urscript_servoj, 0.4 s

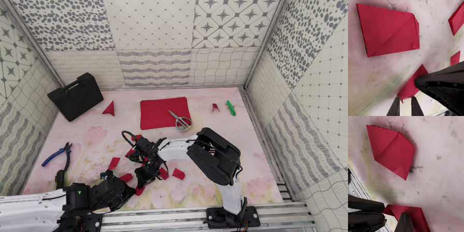R joints 56 113 66 -30 -37 21, 131 64 15, -40 49 -77, 48 -61 -64, 0. L joints -71 56 16 -15 -11 -101, 102 94 26, 34 -49 -81, 44 -67 59, 15. Camera -106 -68 794, 62 -3 -79, -5 -100 0
servoj([0.9744, 1.9667, 1.1444, -0.5168, -0.6384, 0.3625]) # right
rq_move(255) # right
servoj([-1.2338, 0.9721, 0.2725, -0.2543, -0.1879, -1.7557]) # left
rq_move(214) # left

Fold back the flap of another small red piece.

servoj([0.9749, 1.9989, 1.1213, -0.5415, -0.5767, 0.3722]) # right
servoj([-1.2205, 0.9518, 0.3407, -0.3378, -0.1595, -1.7399]) # left
rq_move(212) # left
